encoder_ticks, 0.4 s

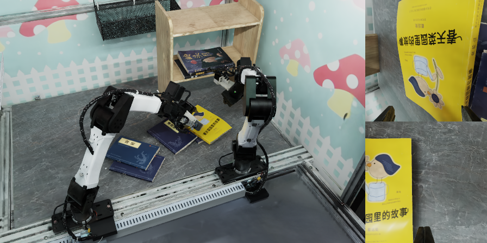R joints -24 72 48 -40 -19 -43, 287 -369 124, 51 13 -85, 38 -92 9, 0. L joints -59 124 89 -9 10 98, 276 -202 84, 23 -69 -69, -23 65 -72, 64. Camera -726 236 1018, 70 -28 -66, -36 -93 1
1780,2862,2595,1591,1830,1553,0,1378,3463,3064,1948,2167,3166,64

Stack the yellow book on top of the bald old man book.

1789,2886,2557,1586,1824,1562,0,1376,3470,3068,1929,2161,3169,64
